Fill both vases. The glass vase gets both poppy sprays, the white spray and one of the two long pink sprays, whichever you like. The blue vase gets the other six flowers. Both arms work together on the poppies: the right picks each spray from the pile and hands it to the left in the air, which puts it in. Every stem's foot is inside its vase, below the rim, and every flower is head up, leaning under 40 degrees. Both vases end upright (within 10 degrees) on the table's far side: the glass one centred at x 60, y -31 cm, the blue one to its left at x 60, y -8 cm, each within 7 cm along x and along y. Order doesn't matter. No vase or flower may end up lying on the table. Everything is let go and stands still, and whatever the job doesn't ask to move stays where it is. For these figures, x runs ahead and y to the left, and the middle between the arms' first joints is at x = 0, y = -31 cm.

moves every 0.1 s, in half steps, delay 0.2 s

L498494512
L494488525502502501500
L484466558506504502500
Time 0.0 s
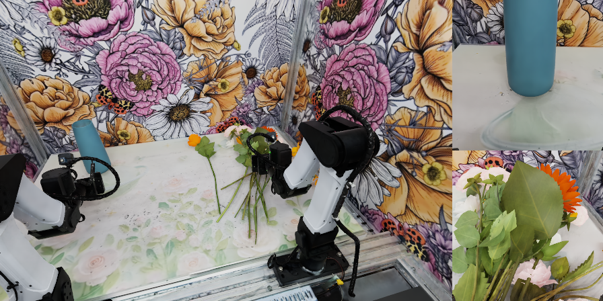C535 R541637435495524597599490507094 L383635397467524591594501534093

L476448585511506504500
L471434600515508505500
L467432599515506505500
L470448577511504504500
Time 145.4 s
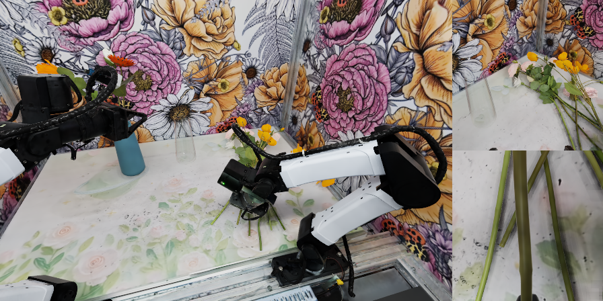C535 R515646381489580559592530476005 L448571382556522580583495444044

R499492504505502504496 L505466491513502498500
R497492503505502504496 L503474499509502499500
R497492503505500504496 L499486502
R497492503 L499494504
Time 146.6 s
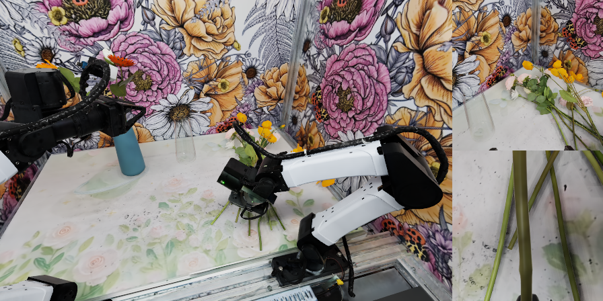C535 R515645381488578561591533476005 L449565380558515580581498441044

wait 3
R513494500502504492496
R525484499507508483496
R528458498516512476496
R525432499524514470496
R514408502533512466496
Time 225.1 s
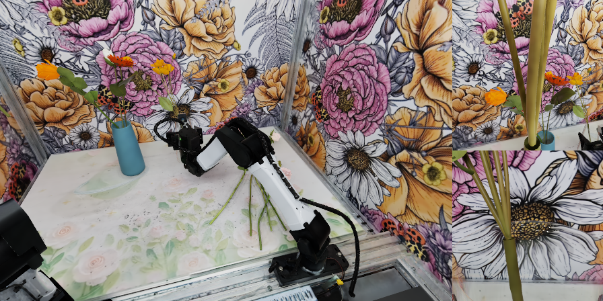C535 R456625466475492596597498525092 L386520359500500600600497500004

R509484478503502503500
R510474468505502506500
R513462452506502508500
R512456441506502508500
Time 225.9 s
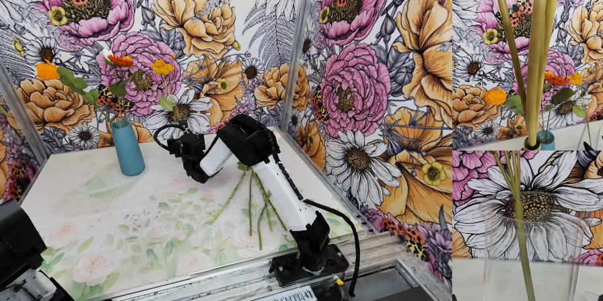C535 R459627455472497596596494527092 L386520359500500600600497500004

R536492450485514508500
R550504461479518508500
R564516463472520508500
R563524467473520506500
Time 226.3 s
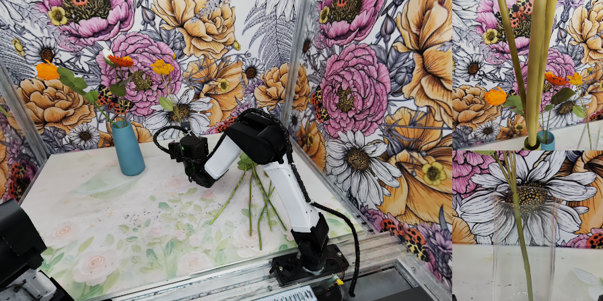C535 R463625443475503597597497525092 L386520359500500600600497500004

R569520467470522510460
R573522468465524510460
R572526470466524508460
R579526468466526508464
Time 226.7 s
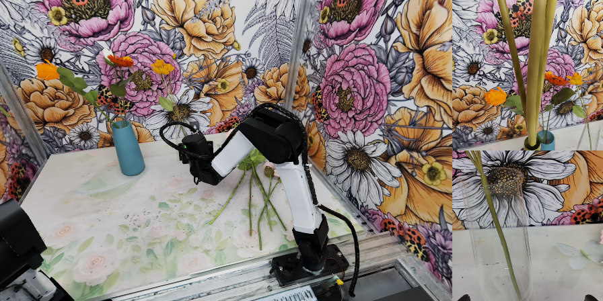C535 R472626438482515597598502518064 L386520359500500600600497500004

R587534468463526505472
R583540469464524501490
R587538468462526501500
R592540468460526502500
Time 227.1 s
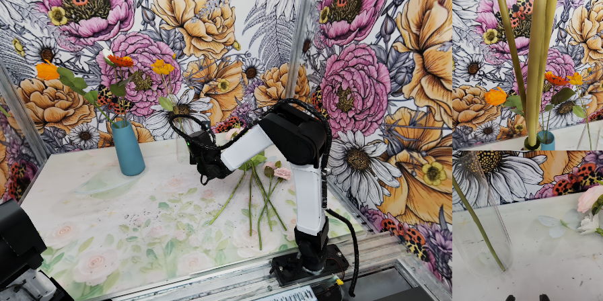C535 R482628433488530595599509509018 L386520359500500600600497500004

R585538468462524501500
R586538464462522501500
R588540458458522500500
R581538462461520498500
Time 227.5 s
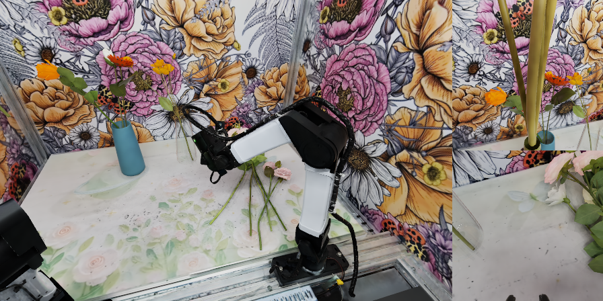C535 R494631429497546589599512497017 L386520359500500600600497500004

R586536459461522498500
R587536456458522500500
R578530459463520499500
R582528458460522500500
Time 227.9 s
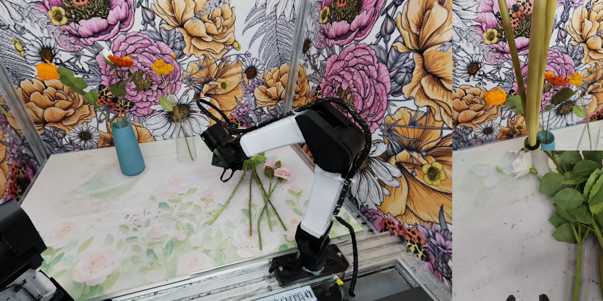C535 R506635424504561579598511486017 L386520359500500600600497500004

R585528455458522502500
R573522462462520501500
R573518462461520503500
R573516460461520505500
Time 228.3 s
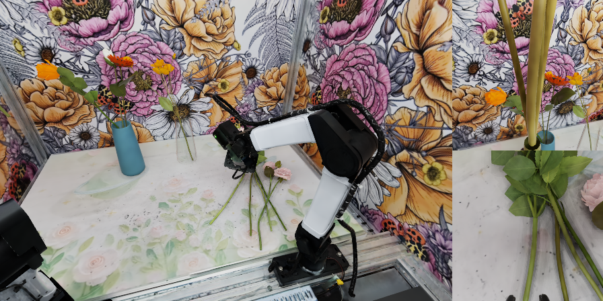C535 R518639419511575566596508474017 L386520359500500600600497500004

R563510467467516505500
R564504468469518505500
R558504470470516503500
R561506473470516503500
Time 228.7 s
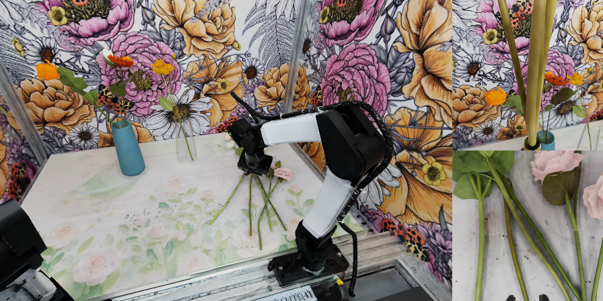C535 R530642413515585550593505464017 L386520359500500600600497500004

R539500481479510502500
R532496485483508501500
R529494488485506500500
R531492493487508500500
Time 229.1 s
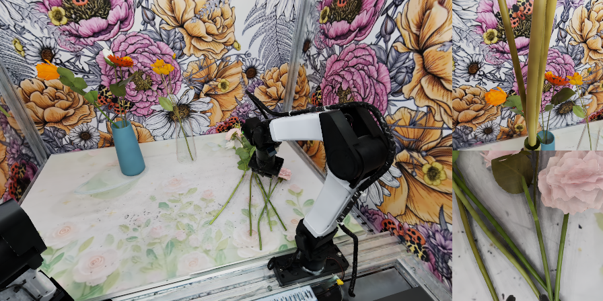C535 R538645410517591537589502455017 L386520359500500600600497500004

R531492493487508500500
R525492495490506499500
R518490497492504500500
R517492499494504498500
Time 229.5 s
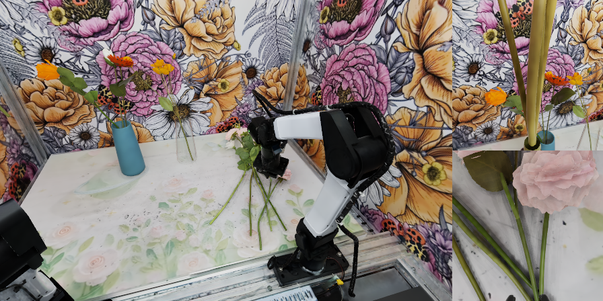C535 R542645408516594531588501452017 L386520359500500600600497500004

R518492501494504498500
R522492503495506496500
R520492504497506497500
R513490504497504497500
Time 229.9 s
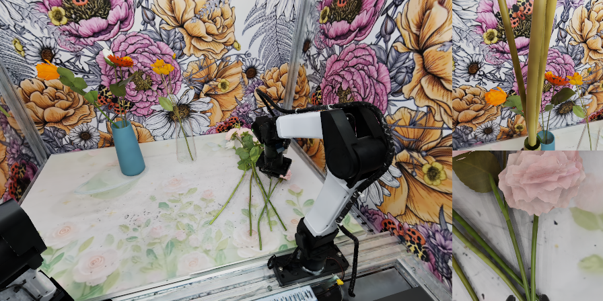C535 R545645408516594529586500450017 L386520359500500600600497500004

R510492503
R506492502
R506492502
R506492502
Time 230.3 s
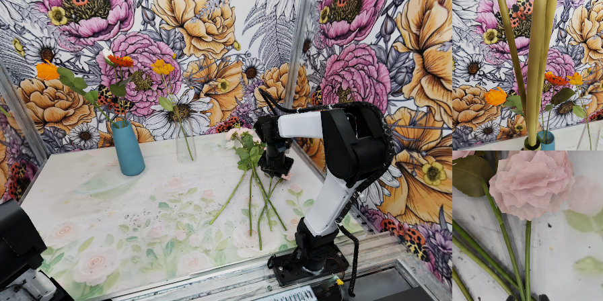C535 R546645408517595528586500448017 L386520359500500600600497500004

R506492502
R505494504
R506500500
R506504500
R505504497
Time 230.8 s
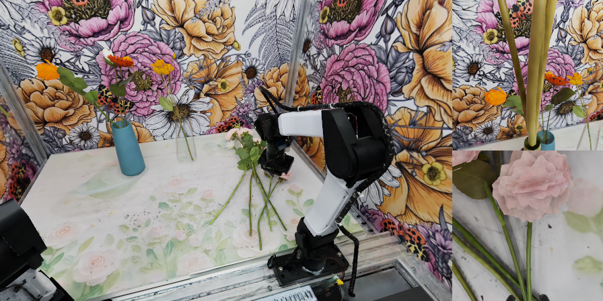C535 R546644409517595528586500448017 L386520359500500600600497500004

hold
hold
hold
hold
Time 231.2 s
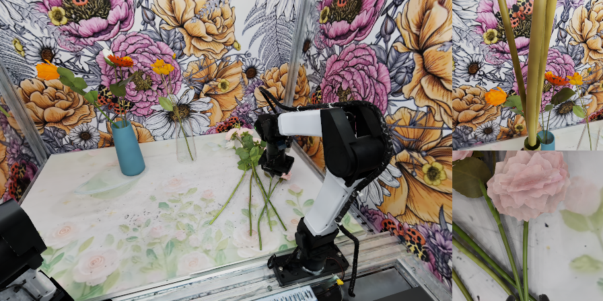C535 R547644408518595526585499448017 L386520359500500600600497500004

L497500510501492503497
L492502519503486503497
L509506540505488504497
L521506555509490505497
L516500545509490505497
L509498545511486504497
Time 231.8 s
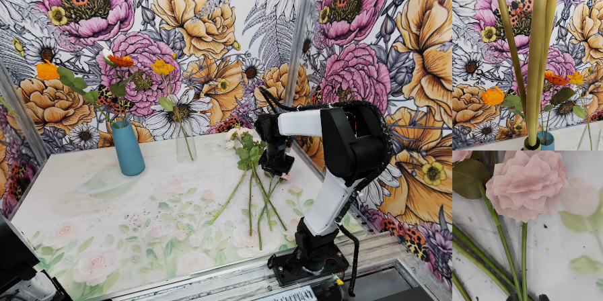C535 R547644408518595527585498448017 L389522364500500600600497500004

L510496549513486504497
L529502561514492502497
L514494542512490502497
L510492543514488502497
